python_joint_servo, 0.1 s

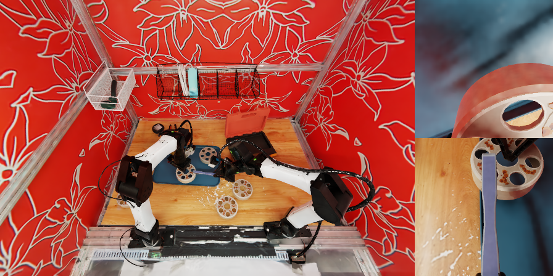R joints 40 84 52 -18 -30 -30, 233 0 130, 10 74 -66, 99 -15 -1, 12. L joints -24 105 82 -69 -1 13, 301 177 86, -2 3 -100, -60 -80 -1, 41. Camera -143 45 865, 64 -2 -77, -5 -100 -2
right.servo_j([0.702, 1.472, 0.916, -0.322, -0.523, -0.529])
right.gripper.move(0.012)
left.servo_j([-0.418, 1.830, 1.427, -1.211, -0.025, 0.235])
left.gripper.move(0.041)

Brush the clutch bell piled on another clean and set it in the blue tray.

right.servo_j([0.707, 1.443, 0.894, -0.298, -0.503, -0.502])
right.gripper.move(0.000)
left.servo_j([-0.438, 1.820, 1.471, -1.223, -0.011, 0.213])
left.gripper.move(0.020)
